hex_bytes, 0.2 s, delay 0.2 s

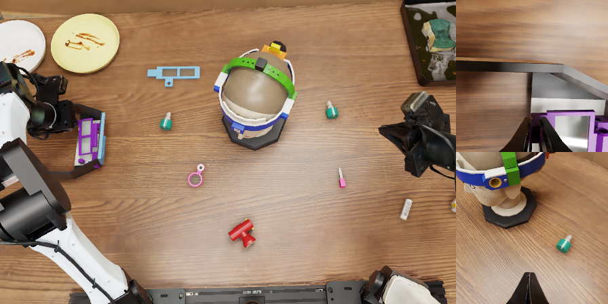R 276 668 269, -60 58 55, 68 1 73, 0. L -402 844 373, 14 95 29, 98 -17 7, 6. Camera 888, -3 94 33, 100 3 0

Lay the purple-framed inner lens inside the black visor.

800800800800800800FFF82E7F481B7EE70981BFFF
